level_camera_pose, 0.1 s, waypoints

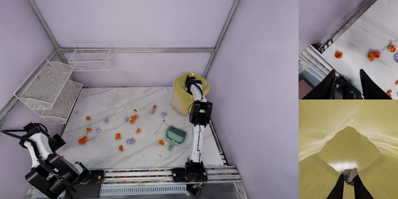R 309 832 644, -1 99 12, 100 2 -10, 19. L -525 777 258, -15 98 13, 65 0 76, 52. Camera 897, 1 78 63, 100 -2 0
R577708411499599512600502490019 L369694315485598513565500576052

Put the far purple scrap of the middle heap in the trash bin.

R578711412500599512599501489016 L369694315484598513565500576052
